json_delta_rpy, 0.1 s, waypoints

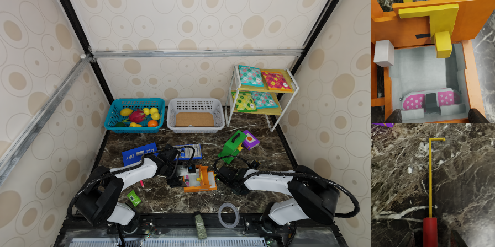R 208 -250 35, 51 -49 -71, -70 -72 0, 38. L 191 66 60, -2 -59 -80, -100 3 1, 65. Camera -122 65 875, 64 0 -77, 0 -100 0

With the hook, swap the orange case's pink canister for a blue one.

{"right": {"position": {"x": 10.0, "y": -4.0, "z": -18.0}, "rotation": {"roll": -0.8, "pitch": -0.4, "yaw": 0.1}}, "left": {"position": {"x": -1.7, "y": 3.9, "z": -1.9}, "rotation": {"roll": 1.6, "pitch": 0.1, "yaw": -0.2}, "grip": 0.71}}
